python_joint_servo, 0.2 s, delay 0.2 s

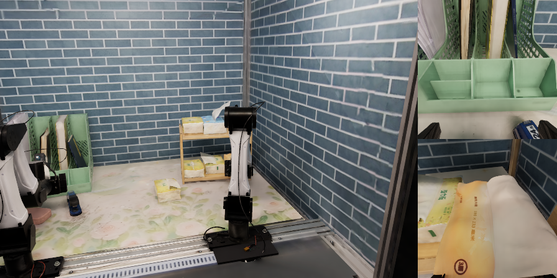R joints -22 96 22 54 -11 -4, 381 -426 78, 93 -17 -34, -18 -98 0, 69. L joints -1 87 13 62 -5 -2, 367 314 105, 97 7 -22, 8 -100 1, 93. Camera -765 -41 581, 93 -21 -30, -23 -97 -1
right.servo_j([-0.381, 1.677, 0.385, 0.951, -0.195, -0.066])
right.gripper.move(0.069)
left.servo_j([-0.024, 1.524, 0.223, 1.083, -0.086, -0.027])
left.gripper.move(0.093)

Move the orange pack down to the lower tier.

right.servo_j([-0.350, 1.850, 0.486, 1.030, -0.157, -0.051])
right.gripper.move(0.047)
